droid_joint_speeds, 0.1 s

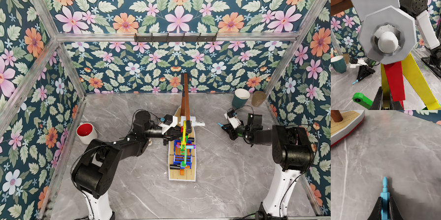R joints -7 120 60 16 -37 -30, 480 -261 17, 62 53 -57, 64 -77 -2, 12. L joints -24 105 54 51 69 5, 320 -15 220, -6 -100 -2, -99 6 -10, 11. Camera -107 72 900, 63 -1 -78, -1 -100 0

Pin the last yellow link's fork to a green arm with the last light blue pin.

[0.08, -0.28, -0.19, 0.05, -0.03, -0.27, 0.99, 0.00, 0.04, -0.01, 0.05, 0.00, 0.00, 1.00]
